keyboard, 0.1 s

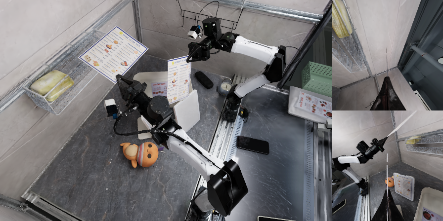R 97 567 704, -69 8 -72, -67 30 68, 1. L -157 468 484, -69 -38 62, 32 -92 -21, 0. Camera 955, 0 80 60, 100 0 0

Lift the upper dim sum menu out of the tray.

R> f2 x1 L> x1
